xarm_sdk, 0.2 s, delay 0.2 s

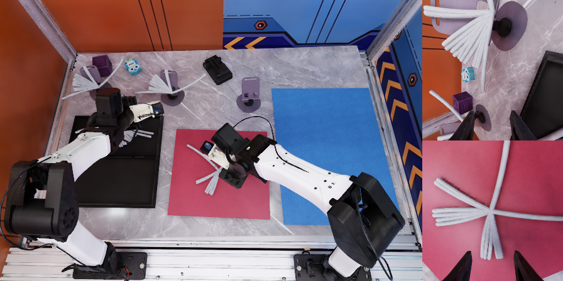R 260 -37 59, 12 16 -98, 86 -51 2, 48. L 477 274 90, 77 -7 -64, -64 -17 -75, 42. Camera 18 4 863, 40 3 -92, 1 -100 -2
right.set_servo_cartesian([260.0, -37.1, 59.0, 178.9, -11.6, 59.7])
right.set_gripper_position(437)
left.set_servo_cartesian([476.5, 273.9, 89.6, -130.3, -10.1, -86.9])
left.set_gripper_position(379)

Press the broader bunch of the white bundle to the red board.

right.set_servo_cartesian([275.3, -52.6, 71.7, 187.0, -21.9, 52.5])
right.set_gripper_position(363)
left.set_servo_cartesian([426.1, 255.8, 94.1, -143.0, -20.4, -66.6])
left.set_gripper_position(384)
